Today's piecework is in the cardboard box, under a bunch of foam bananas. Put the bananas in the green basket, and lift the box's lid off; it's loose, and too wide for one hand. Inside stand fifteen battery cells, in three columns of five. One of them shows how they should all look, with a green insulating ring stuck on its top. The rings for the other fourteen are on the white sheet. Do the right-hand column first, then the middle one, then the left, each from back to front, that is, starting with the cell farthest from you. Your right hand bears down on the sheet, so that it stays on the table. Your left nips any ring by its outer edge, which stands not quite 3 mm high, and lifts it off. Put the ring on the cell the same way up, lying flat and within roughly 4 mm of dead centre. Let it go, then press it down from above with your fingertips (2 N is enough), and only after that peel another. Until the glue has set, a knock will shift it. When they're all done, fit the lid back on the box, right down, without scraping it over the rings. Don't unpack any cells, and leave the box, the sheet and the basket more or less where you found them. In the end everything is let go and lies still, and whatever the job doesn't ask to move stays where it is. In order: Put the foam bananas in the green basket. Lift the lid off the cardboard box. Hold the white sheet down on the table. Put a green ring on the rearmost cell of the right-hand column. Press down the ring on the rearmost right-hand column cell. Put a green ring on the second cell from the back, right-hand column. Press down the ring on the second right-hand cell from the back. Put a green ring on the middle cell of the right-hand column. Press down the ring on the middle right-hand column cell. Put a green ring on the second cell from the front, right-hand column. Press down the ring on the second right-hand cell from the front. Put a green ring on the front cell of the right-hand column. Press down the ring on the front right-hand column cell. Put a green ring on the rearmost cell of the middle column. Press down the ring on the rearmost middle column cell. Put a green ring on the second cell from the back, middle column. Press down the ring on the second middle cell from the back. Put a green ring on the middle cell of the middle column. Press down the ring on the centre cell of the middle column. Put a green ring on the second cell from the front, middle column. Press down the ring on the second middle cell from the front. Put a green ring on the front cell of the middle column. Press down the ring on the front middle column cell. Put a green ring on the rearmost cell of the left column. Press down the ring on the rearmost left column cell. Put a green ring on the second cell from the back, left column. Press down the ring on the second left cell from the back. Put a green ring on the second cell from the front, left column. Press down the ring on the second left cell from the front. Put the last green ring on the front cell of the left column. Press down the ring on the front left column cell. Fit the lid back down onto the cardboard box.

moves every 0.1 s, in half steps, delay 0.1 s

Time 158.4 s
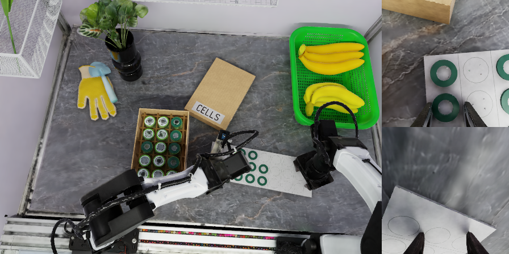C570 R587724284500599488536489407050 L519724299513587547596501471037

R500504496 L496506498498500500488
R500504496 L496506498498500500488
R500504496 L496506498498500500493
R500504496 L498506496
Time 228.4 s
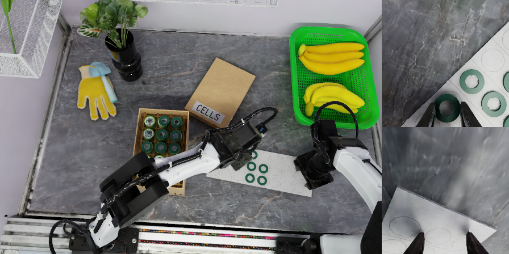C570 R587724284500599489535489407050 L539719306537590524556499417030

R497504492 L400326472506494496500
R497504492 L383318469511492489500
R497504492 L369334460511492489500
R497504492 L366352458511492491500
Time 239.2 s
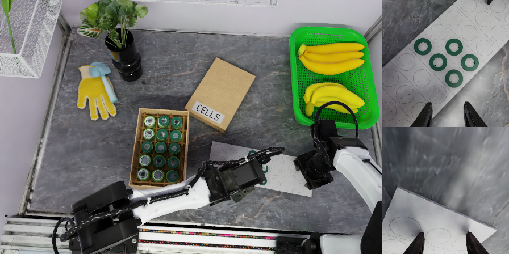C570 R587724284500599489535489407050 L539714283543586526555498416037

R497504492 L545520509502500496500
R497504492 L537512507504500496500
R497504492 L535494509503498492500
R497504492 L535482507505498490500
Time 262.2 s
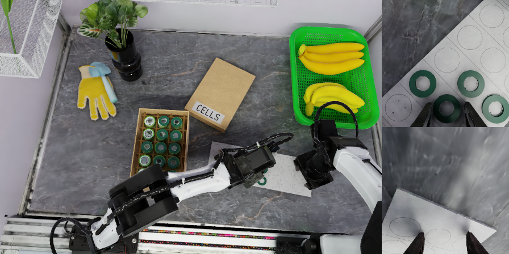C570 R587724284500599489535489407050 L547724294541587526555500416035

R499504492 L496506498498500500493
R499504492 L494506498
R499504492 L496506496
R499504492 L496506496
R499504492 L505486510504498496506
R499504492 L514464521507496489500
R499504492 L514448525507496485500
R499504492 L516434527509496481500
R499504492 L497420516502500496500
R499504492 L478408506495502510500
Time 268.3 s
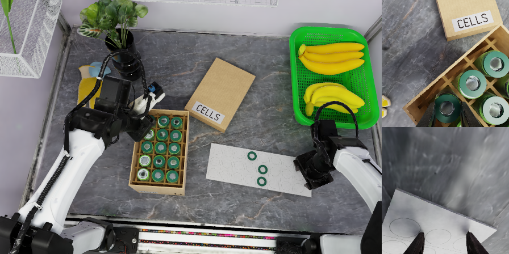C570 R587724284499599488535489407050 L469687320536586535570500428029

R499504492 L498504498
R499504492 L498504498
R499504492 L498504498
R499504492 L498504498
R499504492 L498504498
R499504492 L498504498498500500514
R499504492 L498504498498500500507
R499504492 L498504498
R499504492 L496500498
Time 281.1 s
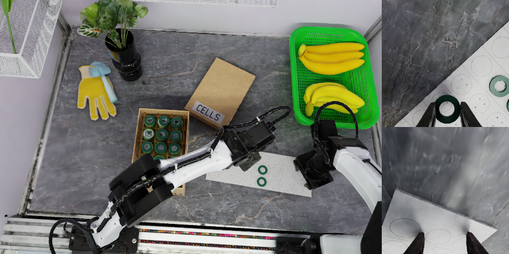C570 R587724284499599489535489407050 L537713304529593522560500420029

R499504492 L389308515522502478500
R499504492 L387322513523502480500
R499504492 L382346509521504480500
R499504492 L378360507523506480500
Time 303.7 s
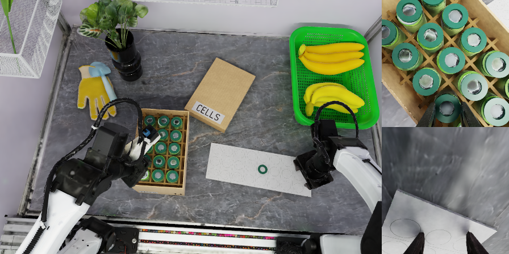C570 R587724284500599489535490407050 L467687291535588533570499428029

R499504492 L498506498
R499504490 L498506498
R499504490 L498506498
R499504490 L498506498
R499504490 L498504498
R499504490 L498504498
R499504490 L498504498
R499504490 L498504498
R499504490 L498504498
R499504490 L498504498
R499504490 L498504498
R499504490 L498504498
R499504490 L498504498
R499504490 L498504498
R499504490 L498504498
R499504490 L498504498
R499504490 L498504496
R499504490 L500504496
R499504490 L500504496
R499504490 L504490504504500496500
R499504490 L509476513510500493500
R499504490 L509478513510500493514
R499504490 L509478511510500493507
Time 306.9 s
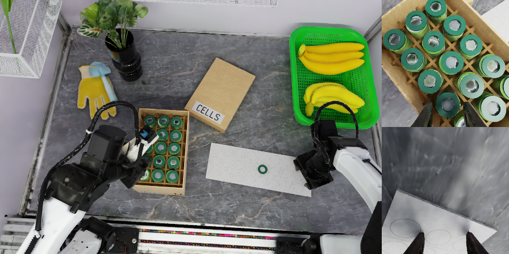C570 R587724284500599489535490407050 L467682291538583540570503429037

R499504490 L504478506506500496480
R499504490 L504492506502500498480
R499504490 L504492504502500498489
R499504490 L504494506
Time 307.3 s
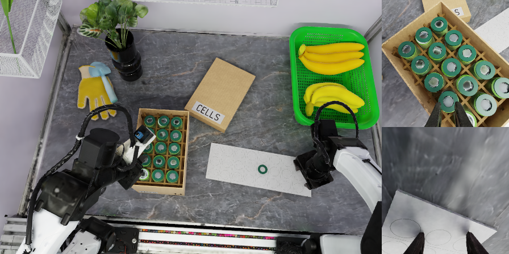C570 R587724284500599489535490407050 L467678291540580545570505429017

R499504490 L504494506
R499504490 L504494506
R499504490 L502512502494500502500
R499504490 L500528500488500505500
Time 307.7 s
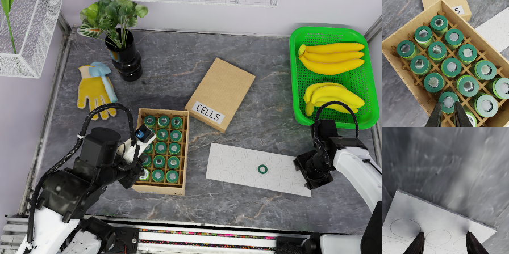C570 R587724284500599489535490407050 L467679292540580544570504429017

R499504490 L498540496483500507500
R499504490 L495548492481500509500
R499504490 L495544490483500507500
R499504490 L495540488485500507500
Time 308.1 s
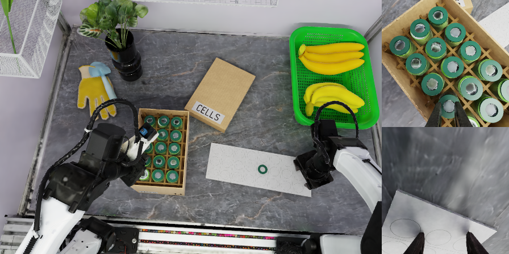C570 R587724284500599489535490407050 L467683293537585538570501429017

R499504490 L495532486488500505500
R499504490 L495530486488500505500
R499504490 L493530486488500505500
R499504490 L493532486488500505500
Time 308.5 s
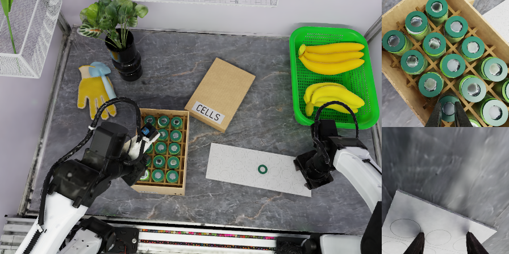C570 R587724284500599489535490407050 L467685292536586537570501429017

R499504490 L493530486488500505500
R499504490 L495526486490500505500
R499504490 L495522486492500505500
R499504490 L495520486492500503500
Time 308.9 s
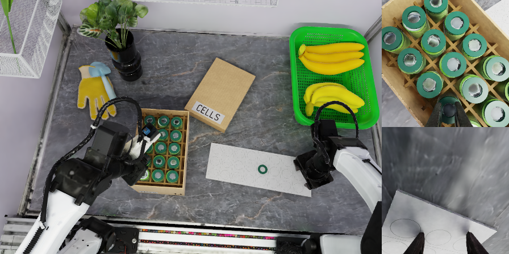C570 R587724284500599489535490407050 L467686292536587535570500429017

R499504490 L493520488492500505500
R499504490 L493520488492500505500
R499504490 L495516488494500502500
R499504490 L493514490
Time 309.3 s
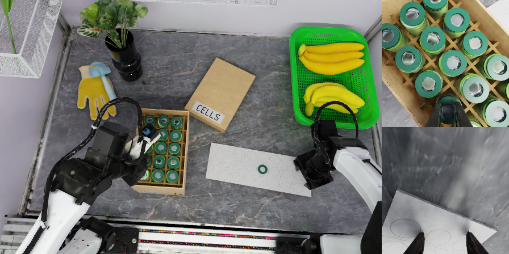C570 R587724284500599489535490407050 L467687292535587534570499429017

R499504490 L493512490
R499504490 L495512490494500502500
R499504490 L495512490494500502500
R499504490 L495512490494500502500
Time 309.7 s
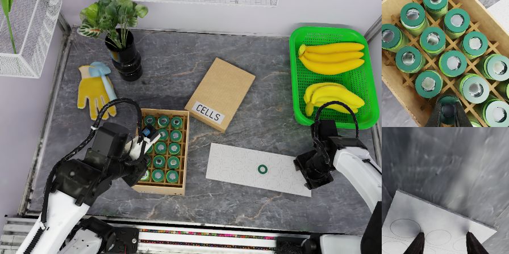C570 R587724284500599489535490407050 L467687292536587535570500429017

R499504490 L502488498504502498500
R499504490 L506464506514502493500
R499504490 L504444504521502490500
R499504490 L504426504527502486500
R499504490 L505412508527494488521
R499504490 L507404514521488490521
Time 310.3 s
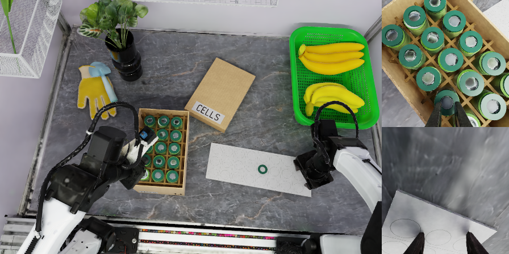C570 R587724284500599489535490407050 L466683290537584539571502429026

R499504490 L560414525519488489511
R499504490 L613430532517490487500
R499504490 L659454528513498487500
R499504490 L675462535513496485500
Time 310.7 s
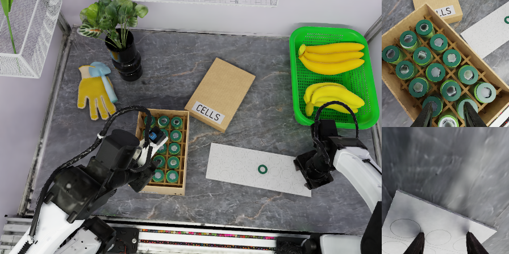C570 R587724284500599489535490407050 L476678288539584539568502427037

R499504490 L681462538514496479500
R499504490 L687460538518498475500
R499504490 L687472538518498471500
R499504490 L689492534516500471500
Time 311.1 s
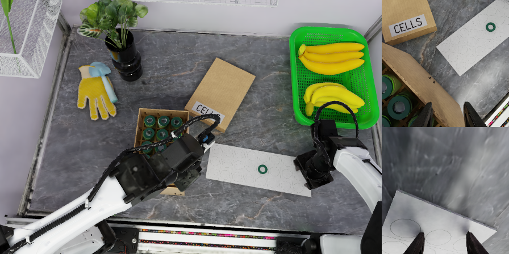C570 R587724284500599489535490407050 L502683288538586533564502423037

R499504490 L681514530512500473500
R499504490 L677526529510502473500
R499504490 L673530527510502473500
R499504490 L670532523510504475500
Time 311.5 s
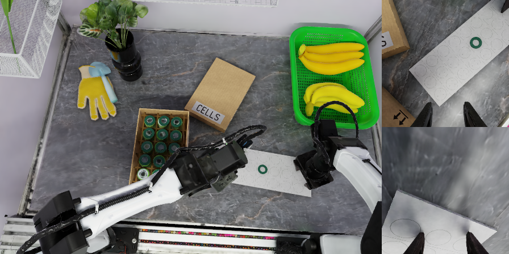C570 R587724284500599489535490407050 L527699289539587530560500420037

R499504490 L662526522510504477500
R499504490 L654522520508504477500
R499504490 L634518520508502479500
R499504490 L616518519507502481500
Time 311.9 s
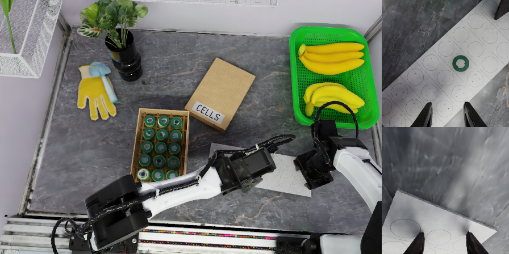C570 R587724284500599489535490407050 L545712289539588527558499418037

R499504490 L587518515507500485500
R499504490 L567518515505500490500
R499504490 L551508512505498490500
R499504490 L547500514507498489500
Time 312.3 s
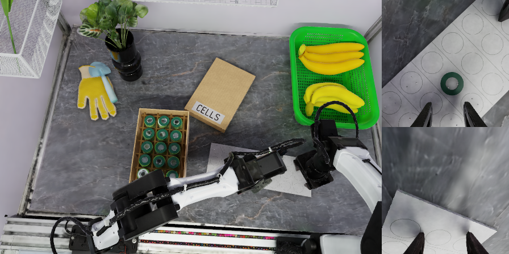C570 R587724284500599489535490407050 L551722289537589525557500418037

R499504490 L543484513507498485500
R499504490 L545474515509500483500
R499504490 L545466515509500483500
R499504490 L543466513509500483500
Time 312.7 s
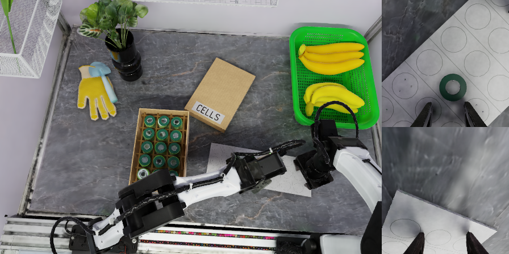C570 R587724284500599489535490407050 L551724289536590525557500418037

R499504490 L543468513509500483500
R499504490 L543468513509500483500
R499504490 L537472511507500485500
R497504490 L525480508505500492500
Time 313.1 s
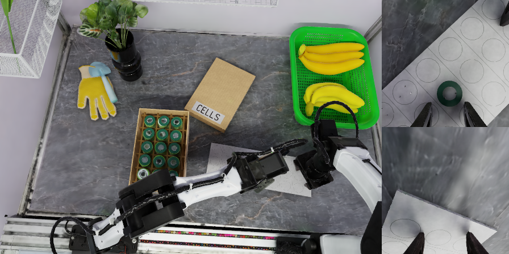C570 R587724284500599489535490407050 L554721290540588526557499418037

R499504490 L510494505
R499504490
R499504490 L498506500
R499504490 L498504498
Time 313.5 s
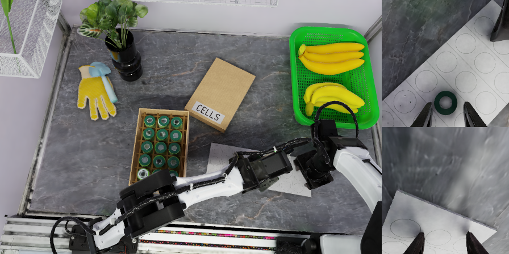C570 R587724284500599489535490407050 L557720291542586528557499418037

R497504490 L498500498
R499504490
R499504490
R499504490 L496506500
R497504490 L496514502498498504500
R497504490 L494520502
R499504490 L492526505498498506500
R499504490 L492524503
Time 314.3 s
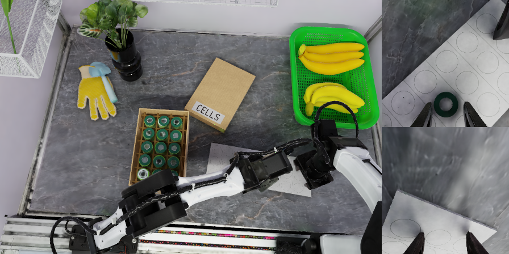C570 R587724284500599489535490407050 L557721291541587528557499418037

R497504490 L494518502
R497504490 L494516502498498504500
R499504490 L494516502
R499504490 L494512502
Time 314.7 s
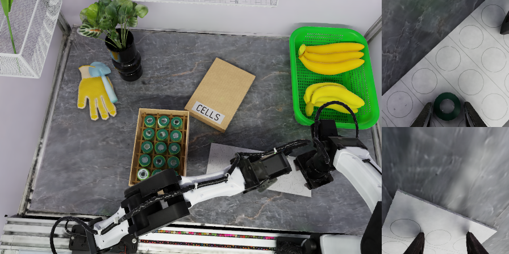C570 R587724284500599489535490407050 L556724291540587528557500418037

R499504490 L494510502
R497504490 L494510502
R497504490 L496510502
R497504490 L494510502
R499504490 L494510502
R499504490 L494510502
R497504490 L496510502
R497504490 L494510502
R497504490 L494508500
R499504490 L496508498
R499504490 L496508498
R497504490 L496508498
R497504490 L496508498
R497504490 L496508496498502502488
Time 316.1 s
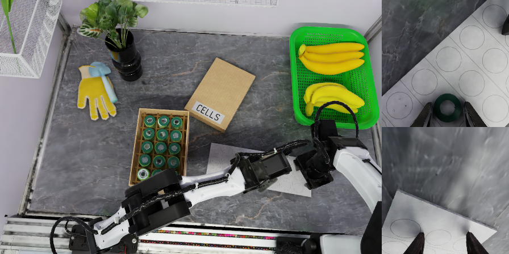C570 R587724284500599489535490407050 L556724291540587528558500418037

R499504490 L496508496498502502488
R499504490 L496508496498502502493
R497504490 L496508496
R497504490 L494508496
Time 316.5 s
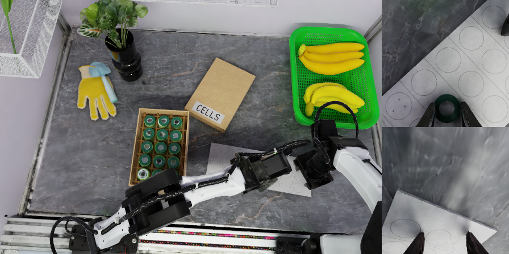C570 R587724284500599489535490407050 L557724291540587528558500418029

R499504490 L494508496
R499504490 L503490512500498498506
R497504490 L510470527503496492500
R497504490 L513454535505494488500
R499504490 L513438543507494483500
R499504490 L499424534502498496500
R499504490 L484410525497502510500
